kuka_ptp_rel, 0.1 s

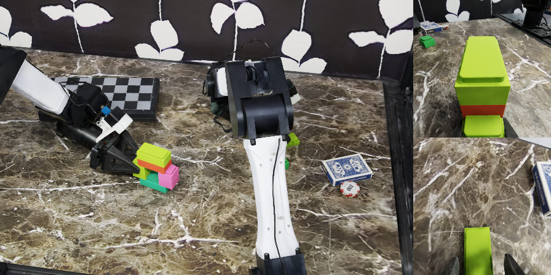R joints 21 129 91 -45 49 79, 459 -274 38, 34 -69 -64, -89 -46 1, 43. L joints -21 125 69 -21 74 77, 303 19 44, -28 -93 -25, -96 29 1, 31. Camera -565 -276 937, 73 12 -67, 16 -99 0

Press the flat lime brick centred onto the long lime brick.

R: PTP_REL {A1 -0.17, A2 0.27, A3 -0.18, A4 0.79, A5 -0.04, A6 -0.32}
R: GRIP(43.4)
L: GRIP(0.0)
